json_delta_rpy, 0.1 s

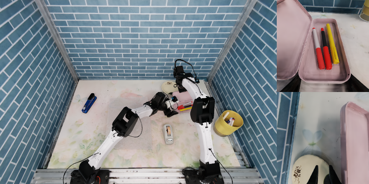R 580 -300 81, 41 -41 -81, -91 -16 -38, 18. L 439 -223 13, 17 -89 -43, -98 -19 1, 81. Camera -131 50 887, 64 0 -77, 0 -100 0

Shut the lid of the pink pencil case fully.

{"right": {"position": {"x": -12.6, "y": -3.0, "z": 3.3}, "rotation": {"roll": 1.7, "pitch": 0.0, "yaw": 0.8}}, "left": {"position": {"x": -0.4, "y": -0.4, "z": 0.5}, "grip": 0.82}}
